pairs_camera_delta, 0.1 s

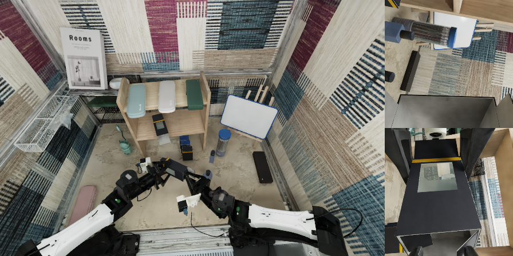R -16 207 680, -69 -50 52, 6 -76 -64, 32. L -103 175 720, 75 -40 52, 1 -79 -62, 61. Camera 900, 0 -64 -77

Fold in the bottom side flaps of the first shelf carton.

R: position x=-2 y=-1 z=+1 rotation rx=-0.1 ry=+0.1 rz=-0.1 grip=-1 | L: position x=+0 y=+0 z=+0 grip=-3
